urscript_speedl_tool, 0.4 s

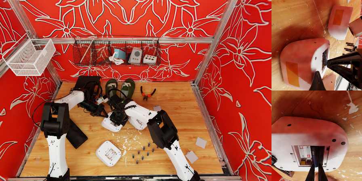R -127 825 450, -36 93 2, 85 34 -41, 5. L -190 807 496, 70 70 -14, 64 -71 -30, 0. Camera 873, 0 75 67, 100 0 0

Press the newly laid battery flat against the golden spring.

speedl(in_tool([0.003, 0.018, 0.045, -0.09, -0.01, 0.01]), a=5) # right
rq_move(242) # right
speedl(in_tool([0.000, 0.000, 0.000, 0.00, 0.00, 0.00]), a=5) # left
rq_move(255) # left
